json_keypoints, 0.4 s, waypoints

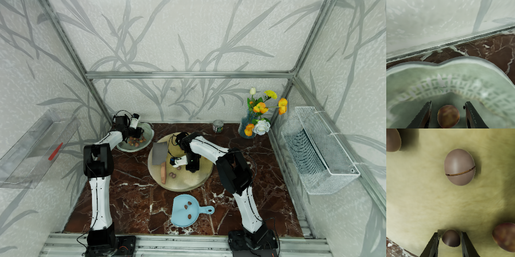R 329 -60 65, -1 -1 -100, 100 -6 -1, 30. L 640 287 46, 69 -28 -67, -37 -93 1, 41. Camera -112 -62 888, 67 -1 -75, -3 -100 -2
{"right": {"points": [330.5, -58.9, 184.9, 303.8, -58.8, 65.3, 353.9, -61.9, 64.6]}, "left": {"points": [557.8, 320.6, 126.2, 629.3, 258.7, 46.2, 651.6, 315.7, 45.5]}}

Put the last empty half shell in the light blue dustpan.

{"right": {"points": [332.5, -58.6, 180.1, 305.8, -58.0, 60.5, 355.1, -61.0, 59.7]}, "left": {"points": [557.9, 320.9, 126.3, 629.1, 259.0, 46.2, 651.5, 315.3, 45.5]}}
